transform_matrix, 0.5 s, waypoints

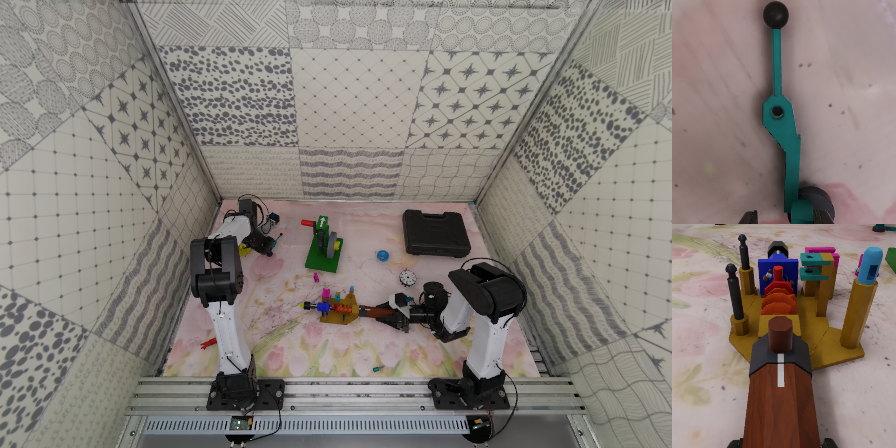R 221 -83 24, 12 96 -27, 99 -13 -1, 32. L 468 326 33, 27 -13 -95, -50 -87 -2, 29. Camera -116 76 888, 64 -1 -77, 0 -100 2
right matrix: 0.047 0.992 0.119 0.221 0.262 -0.127 0.957 -0.083 0.964 -0.013 -0.266 0.024; gripper: 0.032
left matrix: 0.823 -0.501 0.269 0.468 -0.484 -0.865 -0.129 0.326 0.297 -0.024 -0.954 0.033; gripper: 0.029

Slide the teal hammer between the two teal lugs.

right matrix: 0.047 0.992 0.118 0.221 0.262 -0.127 0.957 -0.083 0.964 -0.014 -0.265 0.024; gripper: 0.000
left matrix: 0.825 -0.507 0.249 0.462 -0.489 -0.862 -0.133 0.323 0.282 -0.013 -0.959 0.025; gripper: 0.027
